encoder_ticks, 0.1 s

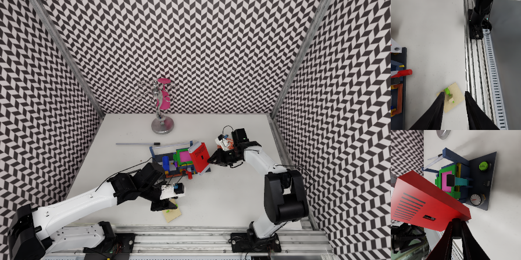R joints 9 92 61 -37 -47 12, 318 -131 121, 13 75 -65, 17 -66 -73, 16. L joints -52 68 49 -38 25 28, 123 29 139, -6 -64 -77, -100 -1 9, 35. Camera -107 -60 880, 63 0 -77, 0 -100 -1
2150,3099,2742,1624,1518,2179,16,1451,2827,2601,1611,2336,2369,35

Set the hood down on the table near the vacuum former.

2182,3078,2784,1483,1600,2280,0,1384,2756,2533,1590,2157,2176,36
